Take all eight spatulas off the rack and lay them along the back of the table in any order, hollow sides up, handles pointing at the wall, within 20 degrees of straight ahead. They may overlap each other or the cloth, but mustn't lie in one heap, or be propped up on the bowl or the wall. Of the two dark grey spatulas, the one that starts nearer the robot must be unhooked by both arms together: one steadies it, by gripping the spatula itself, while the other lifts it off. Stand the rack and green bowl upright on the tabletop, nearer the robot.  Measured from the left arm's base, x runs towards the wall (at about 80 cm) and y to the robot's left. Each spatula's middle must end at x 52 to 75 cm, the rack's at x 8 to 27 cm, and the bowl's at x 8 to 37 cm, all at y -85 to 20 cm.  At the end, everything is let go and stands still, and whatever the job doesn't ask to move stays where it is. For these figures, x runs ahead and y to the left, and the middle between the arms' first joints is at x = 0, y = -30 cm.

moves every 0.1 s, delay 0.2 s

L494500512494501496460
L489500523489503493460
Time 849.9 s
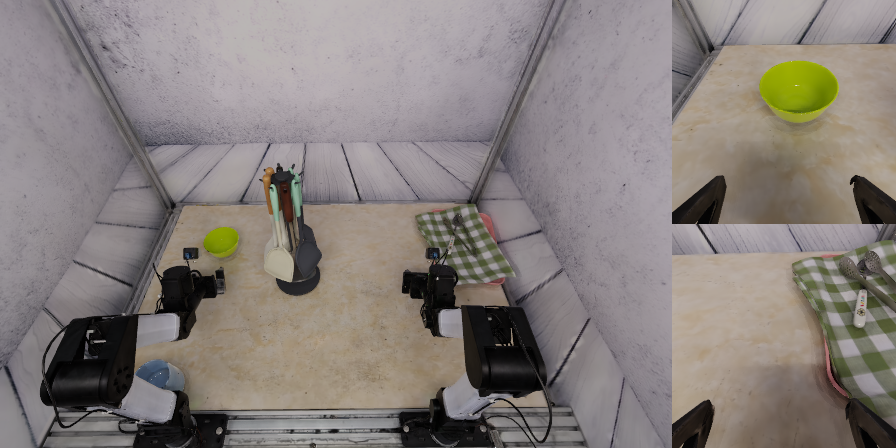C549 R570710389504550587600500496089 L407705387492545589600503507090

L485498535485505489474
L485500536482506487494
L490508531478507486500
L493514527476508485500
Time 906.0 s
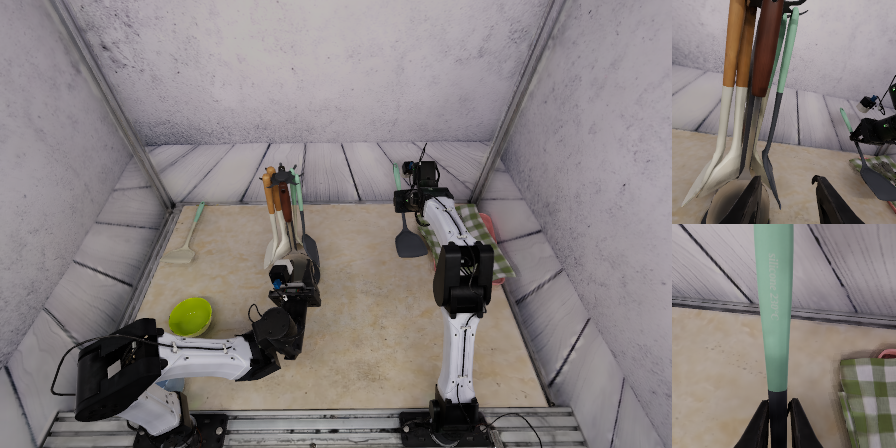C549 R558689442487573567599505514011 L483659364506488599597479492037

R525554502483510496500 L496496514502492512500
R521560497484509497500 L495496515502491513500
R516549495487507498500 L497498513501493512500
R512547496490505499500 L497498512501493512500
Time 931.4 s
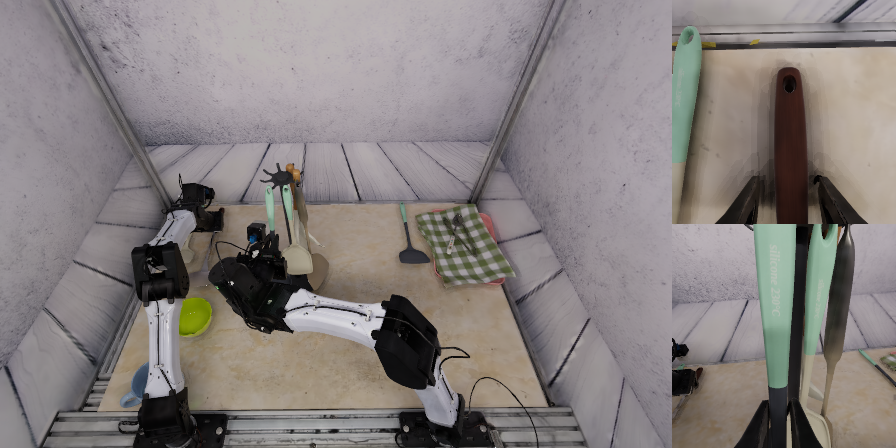C549 R467651376512508599599501488011 L396722446500583556600500501040

R494491492502502503490
R495495495502502503490
R496498498501502502490
R497498500501501502490
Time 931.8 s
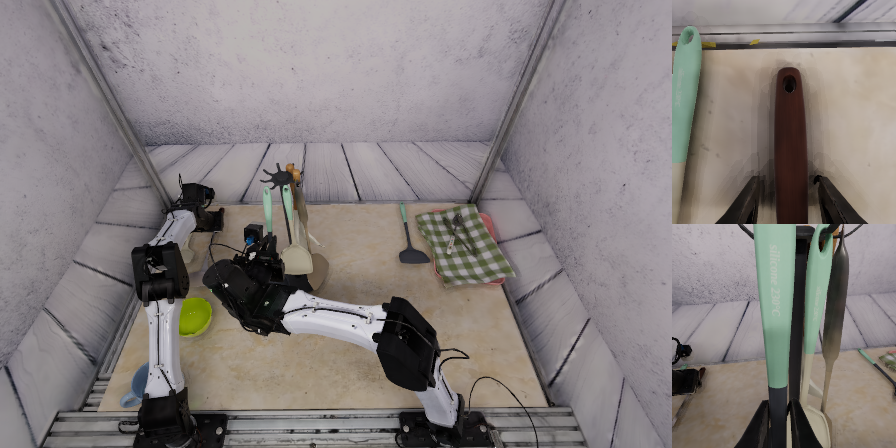C549 R466649373512508599599502488011 L396722446500583556600500501040

R496497500501501503490
R496497500502501503490
R496497500502501503490
R496500500
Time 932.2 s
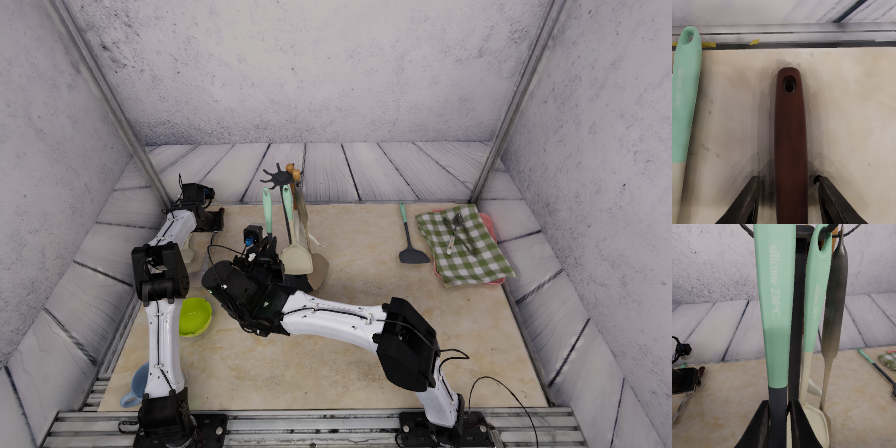C549 R467649373512508599599502488011 L396722446500583556600500501040

R496501500
R497501500
hold
hold
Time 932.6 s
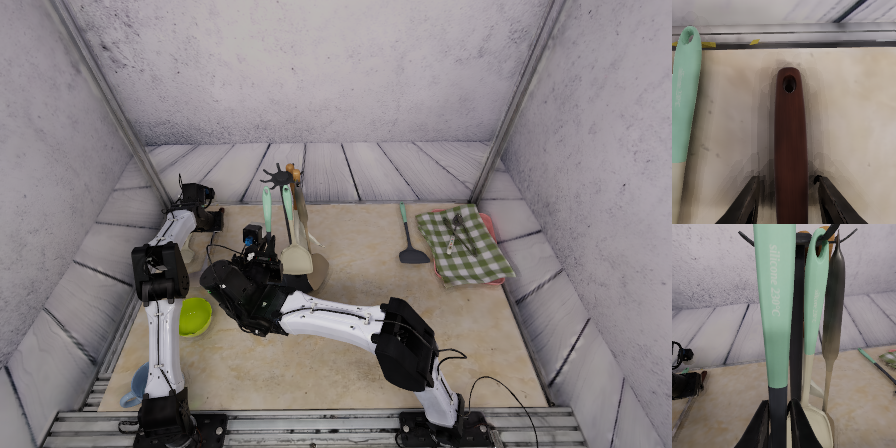C549 R466649373513507599599504487011 L396722446500583556600500501040

hold
hold
hold
R515502497499500499506 L500487496500500500495
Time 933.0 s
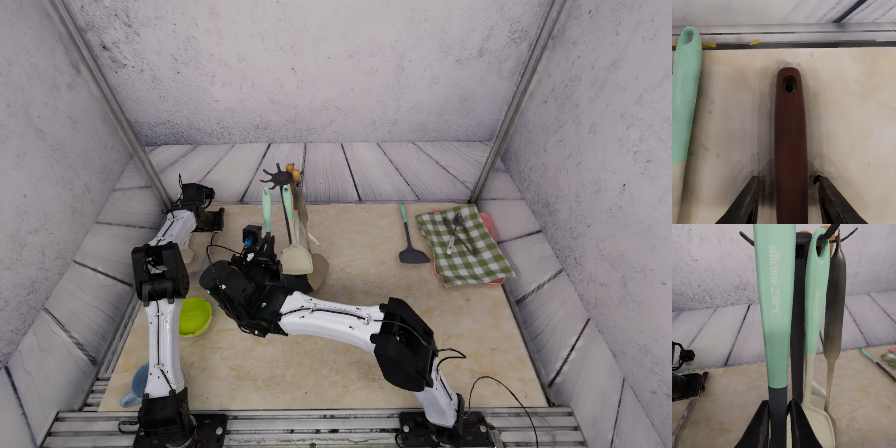C549 R466649373513507599599505487011 L396722446500583556600500501040

R529502494 L500475491500500500495
R543502491497500499500 L500463487500500500493
R550496498495499502500 L502454483502500500493
R550492506492499506500 L504452480504500500493
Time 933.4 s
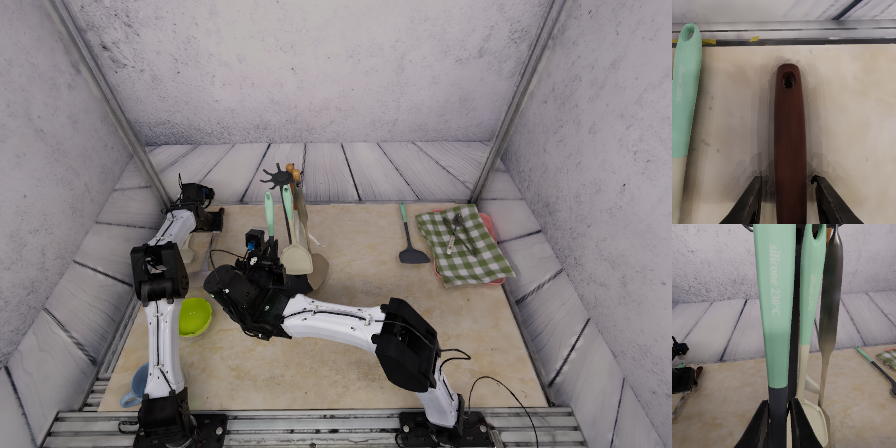C549 R470654371513508599599499487011 L396719445500583556600499501035

R551500513489498505500 L506457477504499500500
R536508511490498502500 L505471486503499500500
R532518510488496500500 L507475486506499501500
R531521513486495499500 L510478480508498501500
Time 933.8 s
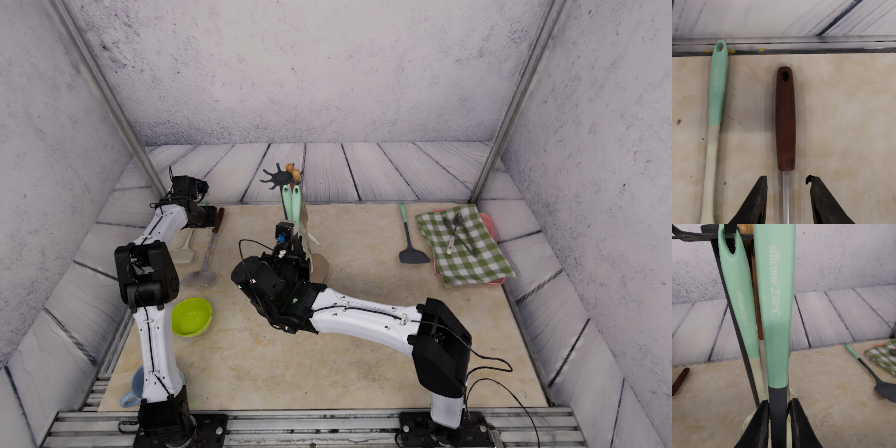C549 R485649375515514598599504485011 L397705438500581558600500501029

R538522515483495500500 L515476472510497501500
R533513512487496501500 L513471486511497501500
R532512510487496502500 L513464491515497502500
R531516509486495502500 L512466488516496502500
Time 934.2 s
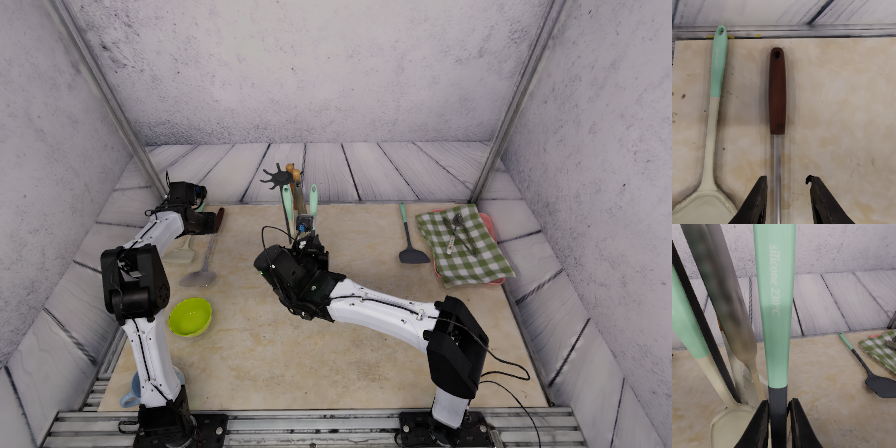C549 R495655381514525596599501485011 L401702427500580561600499501029

R534520512483495501500 L515472476514496502500
R530516509486496501500 L512475485512496502500
R529517509486495501500 L512470488514496502500
R528519510485494501500 L511471485515495502500
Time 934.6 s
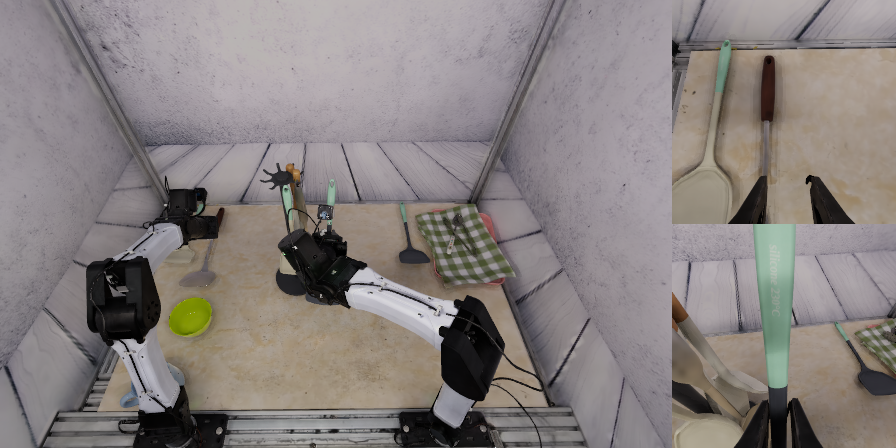C549 R504658387513536592599501486011 L406694419498572569600501502029

R531522512483494501500 L514473475514495501500
R527518509486495500500 L511475484512496501500
R524519508486494501500 L510471486514495501500
R521520510485493501500 L511472483514495501500
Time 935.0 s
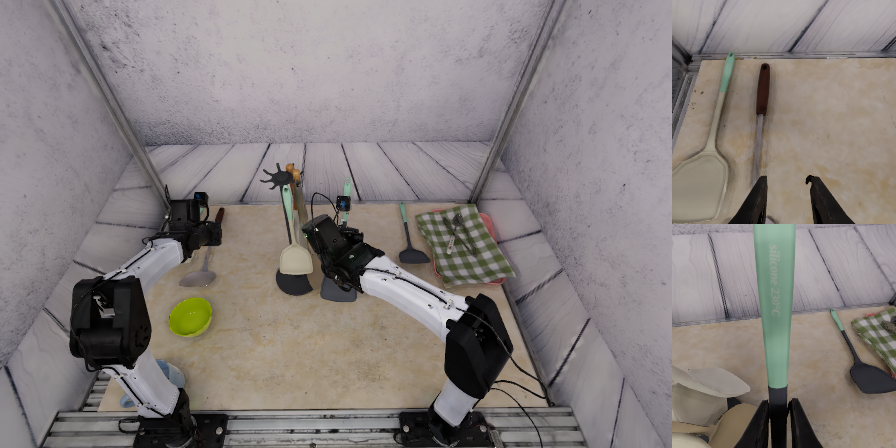C549 R514664393512548587599499486011 L412688411496564576600502504029

R523522514484493502500 L514475474514495501500
R519518512487495501500 L511476482512495501500
R515522514486495501500 L509473484513495501500
R513527515485494501500 L509474481513494501500
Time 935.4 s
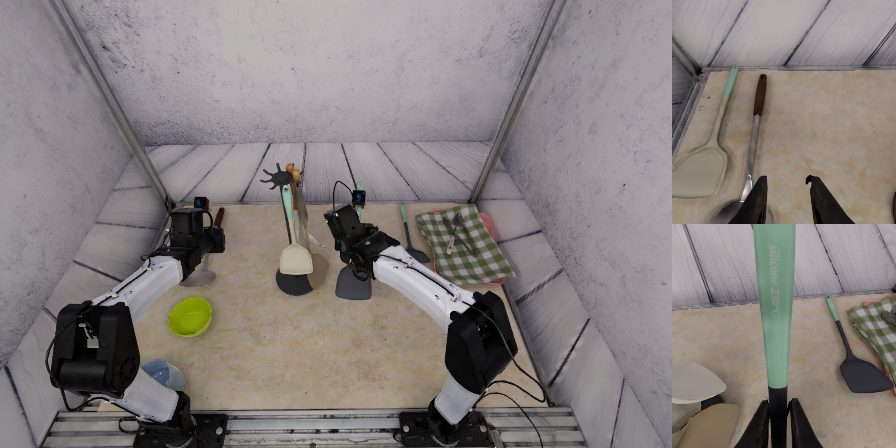C549 R523668398511557581599498488011 L417681403494555583600503505029

R516530519483494502500 L513476473513494501500
R515524514486495502500 L510479480511495501500
R513525513486495502500 L510476482512494500500
R510525514485494502500 L511477481512493501500
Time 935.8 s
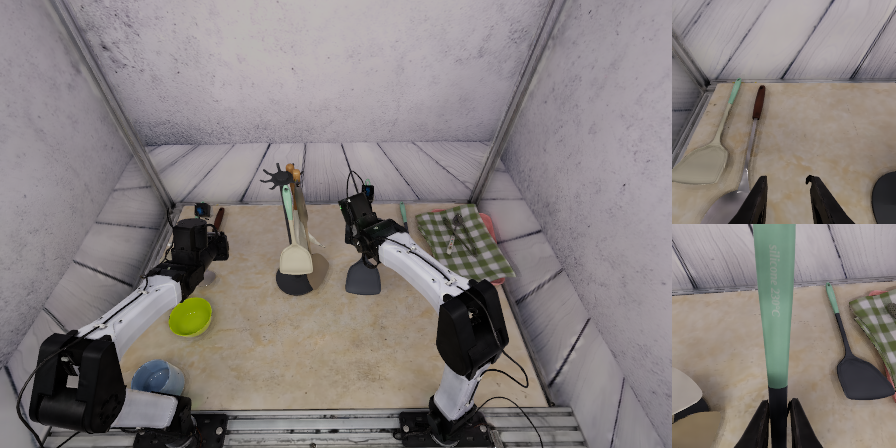C549 R528676406510567574599497490011 L422674395493545589600504506029

R511529519484494503500 L515478474513493501500
R510526513486495502500 L511480481511494500500
R512529511485495502500 L510479483511493500500
R510529512484495502500 L514480483512492500500
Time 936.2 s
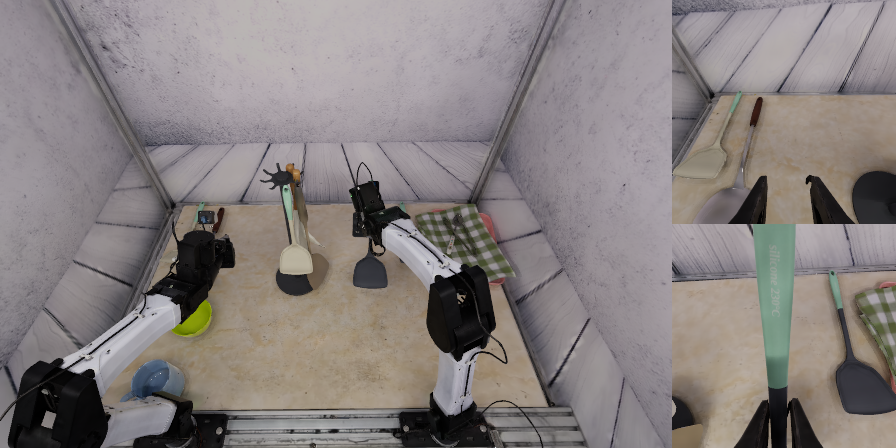C549 R532683413508575566600497492011 L429668387492535593600504507029

R510530518484495503500 L521480478513492501500
R509527511486496502500 L515484484511493500500
R512530508485496502500 L514483487511491500500
R511530508484496502500 L517483489512490500500
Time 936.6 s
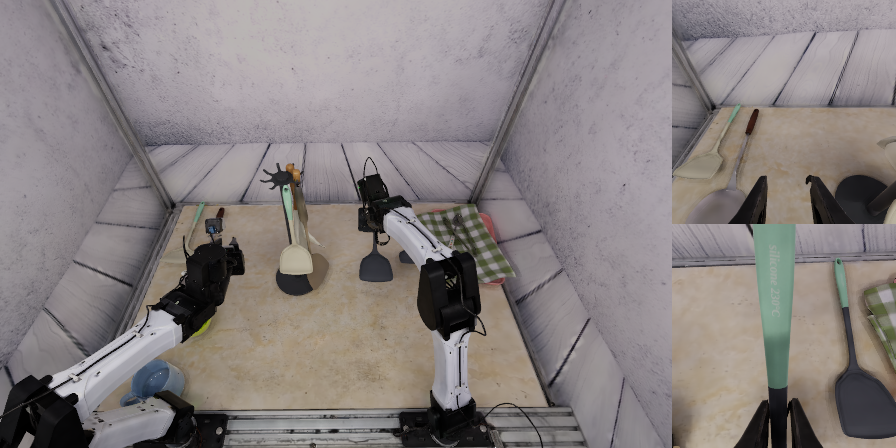C549 R536690421506581558600496495011 L438663380491524597600505508029

R511531515483496503500 L527482486513491500500
R509528507485496503500 L520488490510492500500
R509531500485497502500 L519492495510491501500
R507532496485497502500 L523493497510491502500
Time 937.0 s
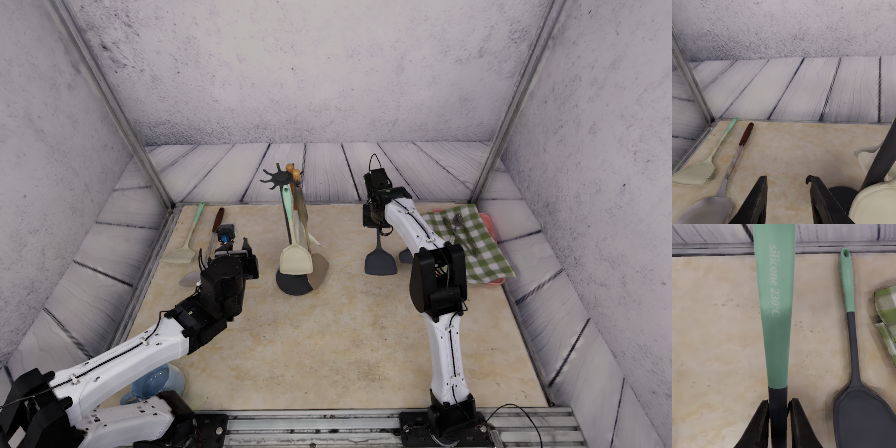C549 R539698430505586550600496497011 L448657376489513599599503511029

R505531503487497503500 L533494497511492502500
R504527499489497503500 L526494498508494502500
R504530494490498503500 L525489500509493500500
R504530493491498502500 L528485501511493499500
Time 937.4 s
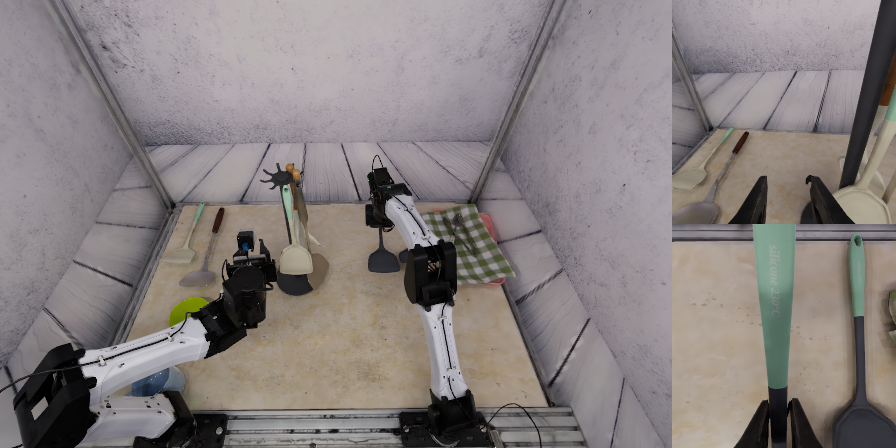C549 R541705434504590544600496499011 L458657374486504599599505514029

R501529497493499503500 L536485503512493499500
R500528498493499503500 L531488502509495499500
R500526499495499503500 L524487501509495498500
R500519499497499503500 L519485501508495498500
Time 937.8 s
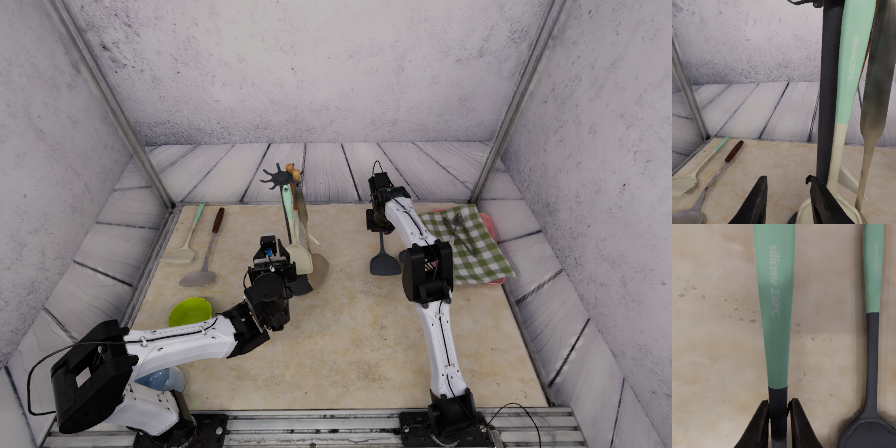C549 R542713433505592539600495500011 L468656375483495598598505517029

R501515499498499503500 L521489501507496499500
R501517498497499503500 L521493501505497500500
R501518495496500503500 L517495501504497500500
R501519495495500503500 L514496501503497500500
